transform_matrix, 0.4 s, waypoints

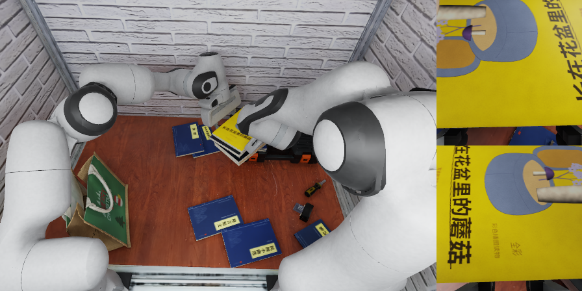R 495 -209 176, 20 23 -95, 77 -64 0, 26. L 603 -82 166, -23 -25 -94, -76 65 1, 76. Camera -115 -40 891, 63 -1 -78, 1 -100 3
right matrix: 0.613 0.765 0.196 0.495 0.729 -0.644 0.231 -0.209 0.303 0.001 -0.953 0.176; gripper: 0.026
left matrix: -0.609 -0.760 -0.226 0.603 -0.718 0.650 -0.250 -0.082 0.337 0.010 -0.941 0.166; gripper: 0.076

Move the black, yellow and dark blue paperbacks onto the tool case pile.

right matrix: 0.648 0.718 0.253 0.509 0.673 -0.696 0.251 -0.195 0.357 0.007 -0.934 0.195
left matrix: -0.672 -0.693 -0.263 0.585 -0.650 0.721 -0.240 -0.121 0.356 0.010 -0.934 0.181; gripper: 0.078
